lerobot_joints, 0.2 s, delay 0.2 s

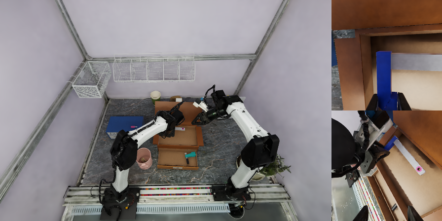R joints 10 101 97 -77 -50 -23, 323 -117 240, -2 77 -63, 59 -50 -63, 46. L joints -44 112 95 -65 -19 -36, 323 61 117, 29 13 -95, -9 -98 -16, 22. Camera -115 52 888, 63 0 -77, -1 -100 -1
{"right_j1.pos": 10.0, "right_j2.pos": 100.6, "right_j3.pos": 96.7, "right_j4.pos": -76.6, "right_j5.pos": -49.7, "right_j6.pos": -23.4, "right_grip.pos": 50, "left_j1.pos": -44.3, "left_j2.pos": 111.6, "left_j3.pos": 94.7, "left_j4.pos": -65.5, "left_j5.pos": -18.6, "left_j6.pos": -36.4, "left_grip.pos": 24}

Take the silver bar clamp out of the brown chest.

{"right_j1.pos": 12.6, "right_j2.pos": 100.4, "right_j3.pos": 95.9, "right_j4.pos": -75.4, "right_j5.pos": -47.5, "right_j6.pos": -22.0, "right_grip.pos": 50, "left_j1.pos": -44.1, "left_j2.pos": 104.7, "left_j3.pos": 93.9, "left_j4.pos": -59.4, "left_j5.pos": -12.5, "left_j6.pos": -17.5, "left_grip.pos": 0}
